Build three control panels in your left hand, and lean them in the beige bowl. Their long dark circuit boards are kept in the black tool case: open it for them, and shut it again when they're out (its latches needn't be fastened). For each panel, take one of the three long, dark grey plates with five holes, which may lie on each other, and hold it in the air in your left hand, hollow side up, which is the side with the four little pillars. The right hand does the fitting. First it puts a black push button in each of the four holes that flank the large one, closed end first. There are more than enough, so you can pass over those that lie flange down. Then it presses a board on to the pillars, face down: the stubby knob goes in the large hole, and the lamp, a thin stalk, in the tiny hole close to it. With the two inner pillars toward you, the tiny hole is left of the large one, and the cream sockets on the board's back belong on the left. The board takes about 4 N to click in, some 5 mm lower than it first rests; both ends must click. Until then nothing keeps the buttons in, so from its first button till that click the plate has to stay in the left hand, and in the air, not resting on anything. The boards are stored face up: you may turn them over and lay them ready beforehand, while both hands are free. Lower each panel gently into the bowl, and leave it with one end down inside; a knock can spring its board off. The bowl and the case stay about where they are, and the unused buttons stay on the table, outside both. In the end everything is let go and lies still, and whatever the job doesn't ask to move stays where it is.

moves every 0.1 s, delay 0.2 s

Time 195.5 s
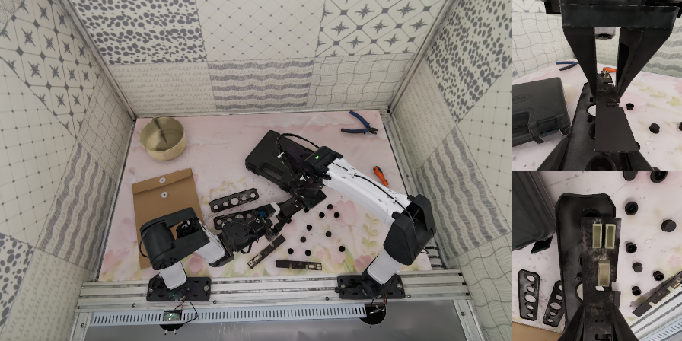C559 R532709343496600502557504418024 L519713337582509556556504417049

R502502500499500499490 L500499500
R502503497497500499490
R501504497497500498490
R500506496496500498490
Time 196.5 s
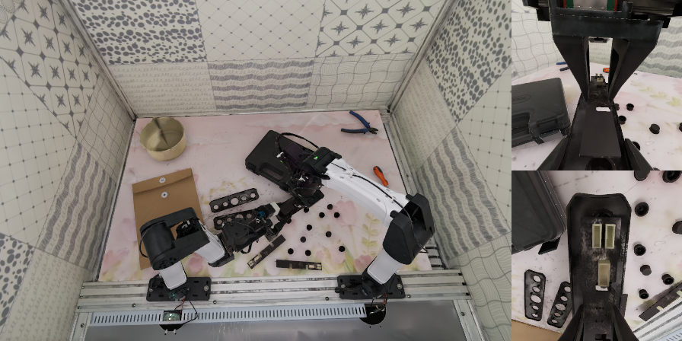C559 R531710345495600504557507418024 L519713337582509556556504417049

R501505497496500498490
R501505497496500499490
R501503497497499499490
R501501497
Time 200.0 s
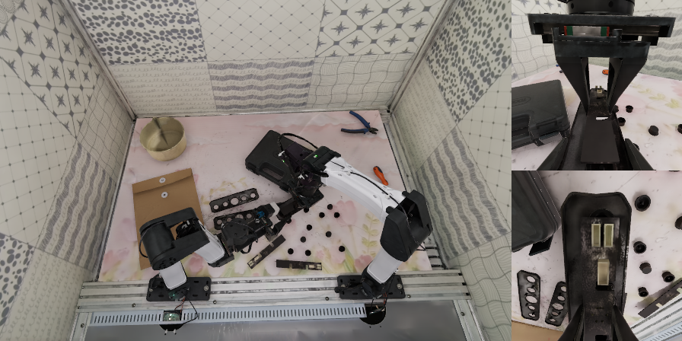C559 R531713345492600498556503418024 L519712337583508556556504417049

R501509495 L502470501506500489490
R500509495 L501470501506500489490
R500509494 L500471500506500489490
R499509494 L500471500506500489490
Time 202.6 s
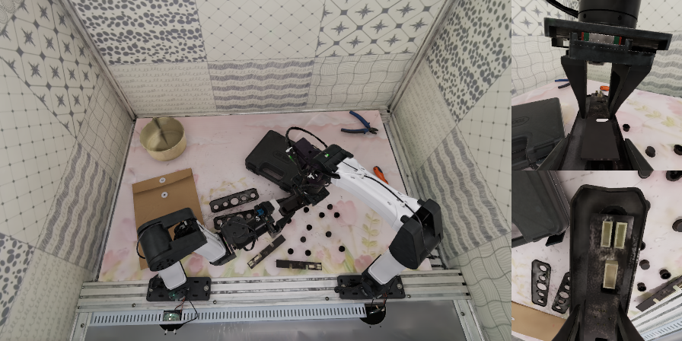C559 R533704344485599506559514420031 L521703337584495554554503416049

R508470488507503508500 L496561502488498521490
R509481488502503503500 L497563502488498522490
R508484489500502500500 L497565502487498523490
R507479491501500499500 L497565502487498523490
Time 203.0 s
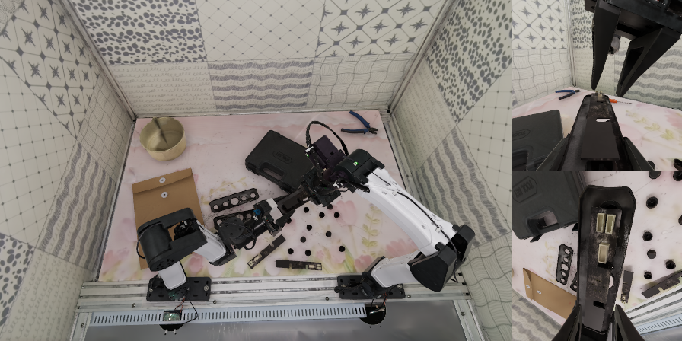C559 R535691341474595518556530423031 L521699337584489554554502416049

R495478495504493498500 L493566504486497524490
R484482498506487495500 L489564505486496524490
R477491500505483492500 L480557508485495524490
R475495502505483491500 L473552510484494523490
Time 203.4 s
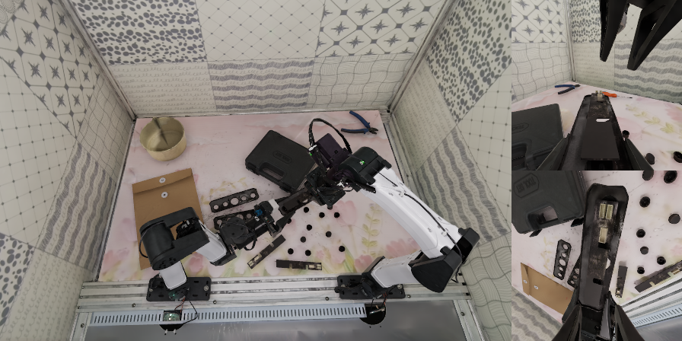C559 R535686339475595517561530427031 L521703337584494554554503416049

R477495503505483490500 L457540518482489522490
R477493502505483491500 L445532523481487521490
R477493503505483491500 L437526526479485519490
R477494503505483491500 L436526525478485518490
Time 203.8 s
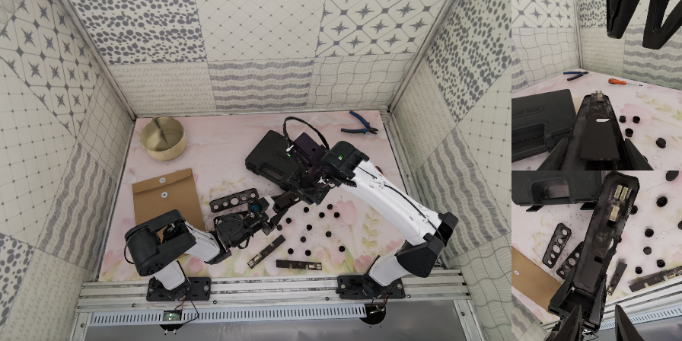C559 R525685339480597514578525443031 L514704342580503560560503420049

R477497503506483491500 L438530523476486518490
R475498504506483491500 L441530524475486516490
R471503506507483493500 L440524527476484513490
R465508509509484495500 L440518528477482511490
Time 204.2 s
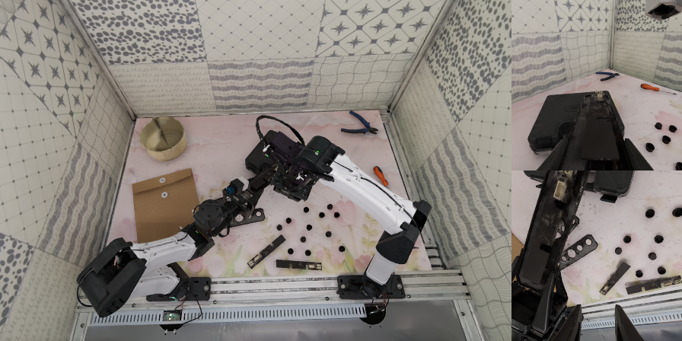C559 R515684340485598513591519462031 L493695353567507574574500433049

R461525509509484496507 L438520527477479509490
R456538511509485497507 L438521527477477508490
R455549511509486497500 L438525526476476506490
R457557511508487496500 L438526525476475505490
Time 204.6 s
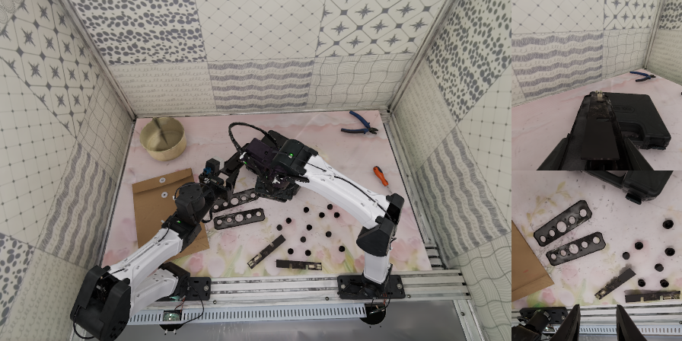C559 R502691340489598515598513486037 L472687367546513588589498454049

R459560509507487495511 L437528524476474505490
R459559509507487496511 L437530523476473504490
R461559507507487496513 L436530522475472504490
R463559506507487495508 L436529521476471503490
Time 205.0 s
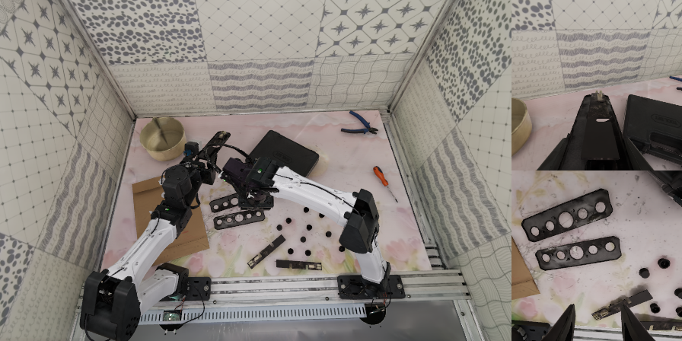C559 R492709341494599515600506502045 L456684377525520595597496475049

R471550504505491496500 L435528519476471503490
R477540503504494496500 L434528517476471502490
R484518505504499500500 L434527516476471501490
R488501507505501503500 L436526515476471501490
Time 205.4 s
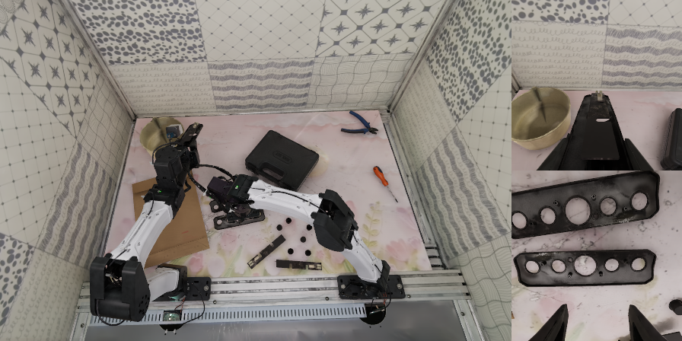C559 R484729340501599515598496518055 L437683388499528596600496502049

R491493507505503504500 L445534513476476499490
R492492506505503504500 L453543510475480498490
R493492506505504504500 L468555503474487497490
R494493505505504503500 L480561498474492496490
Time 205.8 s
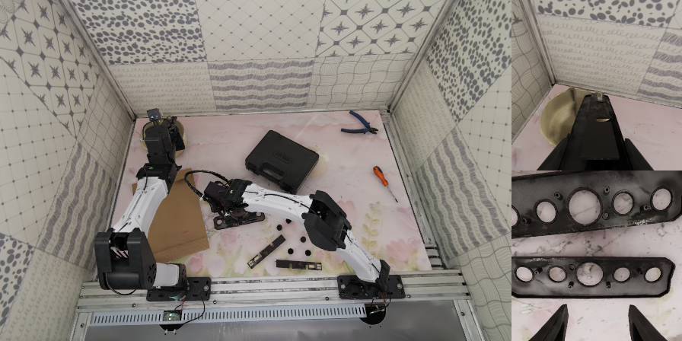C559 R482734340502599515598495521055 L420681398477535591596496526049

R495493504504504503500 L488563492474495495490
R496494502502503503500 L491561491475497495490
R497494502501502502500 L491554489477497495490
R499495501 L492547488479497496490
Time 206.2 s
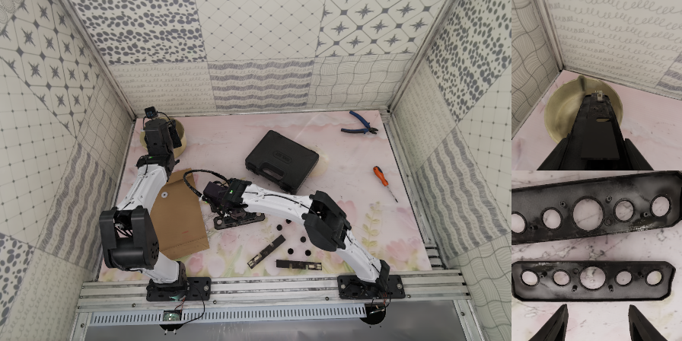C559 R481733341501598518598495520055 L415692404472547584594498533049

R499495501 L494538485482497497490
R501498500 L496530484484498497490
R501498499 L496526482485498498490
R501498499 L496526482485498498490
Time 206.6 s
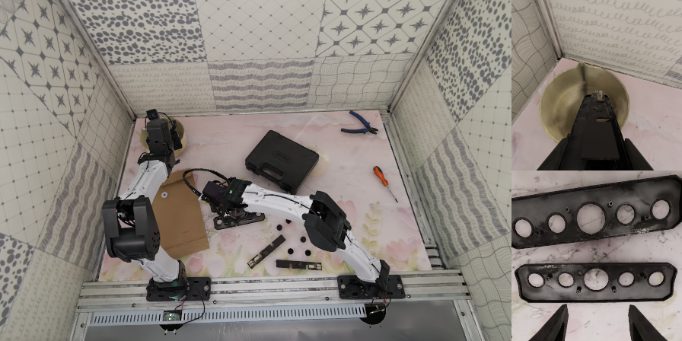C559 R480733341500598519598497518055 L414699405472553580594498534049

R501498499 L495526482485498498490
R501498499 L495526482485498498490
R501498499 L496525482485498498490
R501498500 L499524484486498498490
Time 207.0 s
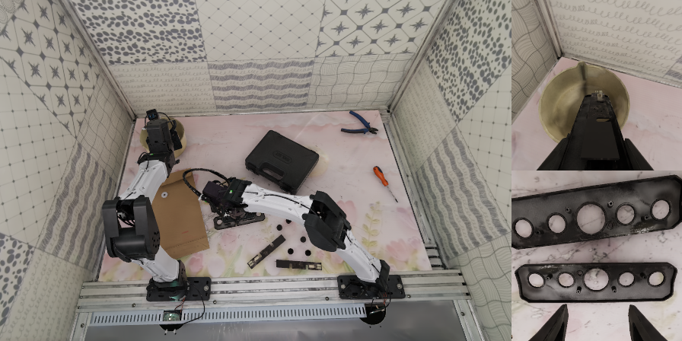C559 R480733341500598519598497518055 L413699405472553580594498534049

L501522485488499499490
L501519487490500499490
L501514489492500500490
L501511492494500500490
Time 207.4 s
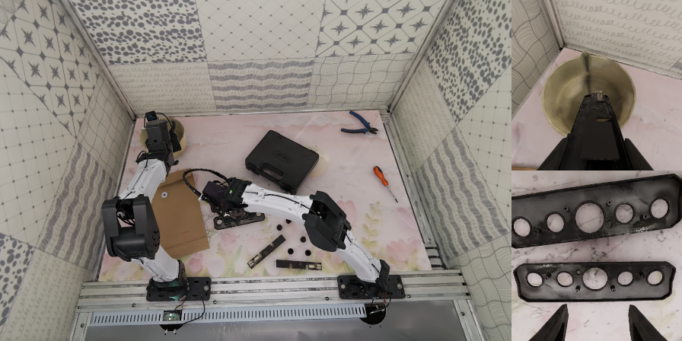C559 R480733341501598518598496518055 L412702403472559576593499536049

L500507494496500500490
L500504497
hold
hold
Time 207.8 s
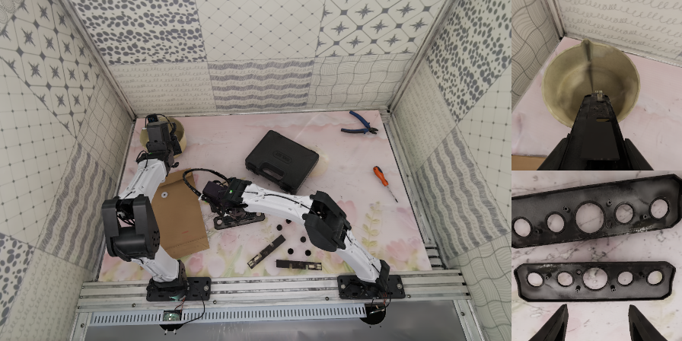C559 R480732341500598518598496518055 L413705401472563572594500535049

hold
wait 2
L496497506508499503490
L492494512514498505490
L491504510513498504490
